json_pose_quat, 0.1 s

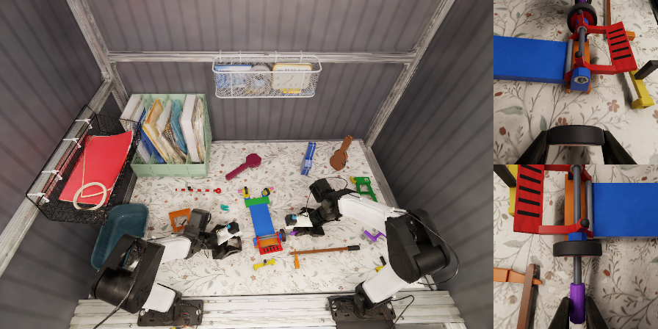R 243 -130 53, -8 53 -84, 99 16 0, 13. L 209 98 36, 12 -82 -57, -98 -19 6, 47. Camera -107 67 894, 63 -1 -78, -2 -100 0
{"right": {"position": [0.243, -0.130, 0.053], "rotation": [0.214, -0.623, -0.730, -0.183], "gripper": 0.013}, "left": {"position": [0.209, 0.098, 0.036], "rotation": [0.318, 0.692, -0.551, 0.341], "gripper": 0.047}}

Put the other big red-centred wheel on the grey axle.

{"right": {"position": [0.244, -0.132, 0.052], "rotation": [0.212, -0.624, -0.729, -0.184], "gripper": 0.000}, "left": {"position": [0.219, 0.084, 0.047], "rotation": [0.321, 0.656, -0.563, 0.388], "gripper": 0.002}}
